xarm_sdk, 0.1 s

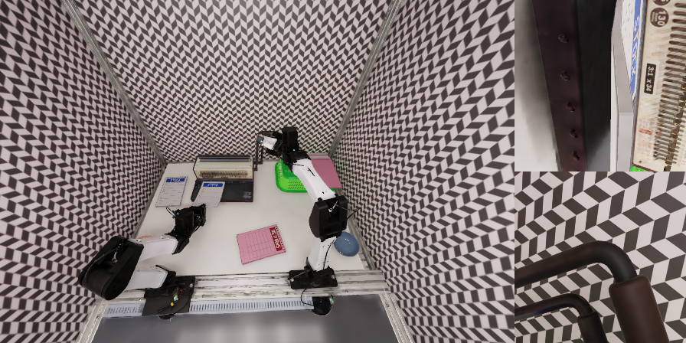R 546 -153 341, 87 38 -31, 45 -35 82, 54. L 335 197 91, 90 -19 -40, 40 -3 92, 2. Camera -126 -61 883, 65 -3 -76, -5 -100 0
right.set_servo_cartesian([546.1, -152.7, 341.0, 110.8, -28.7, 103.5])
right.set_gripper_position(514)
left.set_servo_cartesian([334.8, 196.8, 90.8, 113.4, 3.0, 79.3])
left.set_gripper_position(23)

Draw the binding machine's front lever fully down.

right.set_servo_cartesian([570.0, -152.4, 348.7, 109.2, -9.6, 112.4])
right.set_gripper_position(519)
left.set_servo_cartesian([333.9, 196.7, 90.3, 113.4, 3.1, 79.2])
left.set_gripper_position(0)
